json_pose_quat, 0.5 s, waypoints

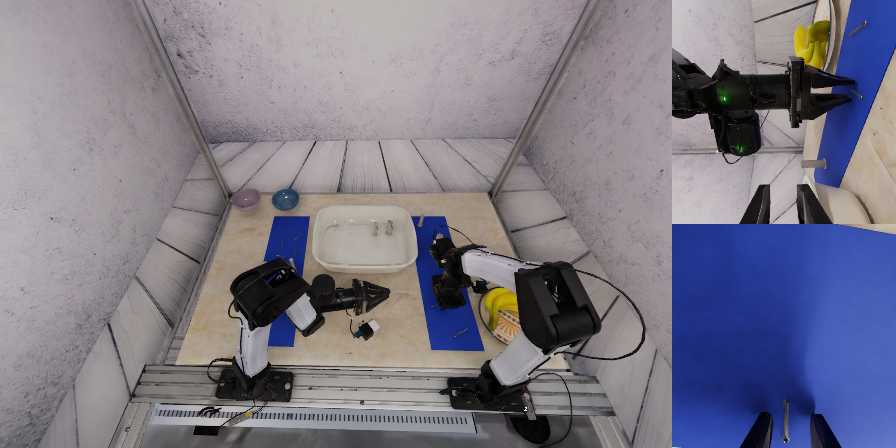R 245 -233 22, -3 -1 -100, -99 -16 3, 21. L 220 -45 125, 18 -98 -2, -2 2 -100, 15. Camera -157 50 862, 65 6 -76, 4 -100 -4
{"right": {"position": [0.245, -0.233, 0.022], "rotation": [0.014, 0.763, -0.647, -0.008], "gripper": 0.021}, "left": {"position": [0.220, -0.045, 0.125], "rotation": [0.057, -0.067, 0.711, -0.697], "gripper": 0.015}}

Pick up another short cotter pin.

{"right": {"position": [0.248, -0.232, 0.034], "rotation": [0.005, 0.765, -0.644, -0.003], "gripper": 0.022}, "left": {"position": [0.220, -0.045, 0.126], "gripper": 0.014}}
